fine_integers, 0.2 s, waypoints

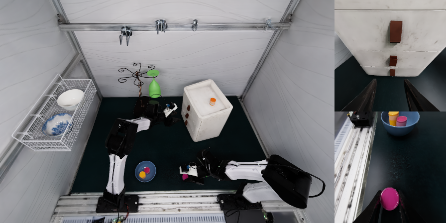R 119 -44 27, -2 71 -70, 100 0 -2, 32. L 460 -9 128, 27 -91 -31, -96 -29 1, 55. Camera -130 65 879, 64 -1 -76, -2 -100 0
11949,-4412,2733,-17524,-17380,-7118,3157,45975,-889,12778,16857,-12433,12095,5511

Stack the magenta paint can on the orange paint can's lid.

12920,-5922,6295,-18153,-16998,-7394,0,45211,-616,12467,16913,-12481,11857,5608
